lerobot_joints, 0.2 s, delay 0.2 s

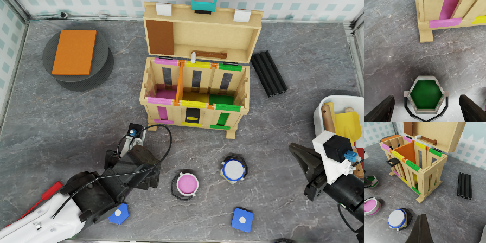R joints -7 39 32 -25 -41 -24, 249 -226 208, 72 57 -40, 62 -78 2, 0. L joints -46 78 39 -25 -17 -31, 245 123 59, 50 -9 -86, -17 -98 1, 85. Camera 122 1 729, 33 2 -94, 3 -100 -1
{"right_j1.pos": -6.9, "right_j2.pos": 38.9, "right_j3.pos": 31.9, "right_j4.pos": -25.1, "right_j5.pos": -41.3, "right_j6.pos": -23.8, "right_grip.pos": 0, "left_j1.pos": -46.2, "left_j2.pos": 78.0, "left_j3.pos": 39.5, "left_j4.pos": -24.6, "left_j5.pos": -17.5, "left_j6.pos": -31.1, "left_grip.pos": 96}

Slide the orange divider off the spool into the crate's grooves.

{"right_j1.pos": -6.9, "right_j2.pos": 38.9, "right_j3.pos": 31.9, "right_j4.pos": -25.1, "right_j5.pos": -41.3, "right_j6.pos": -23.8, "right_grip.pos": 0, "left_j1.pos": -35.5, "left_j2.pos": 80.5, "left_j3.pos": 50.5, "left_j4.pos": -31.3, "left_j5.pos": -17.1, "left_j6.pos": -23.9, "left_grip.pos": 81}
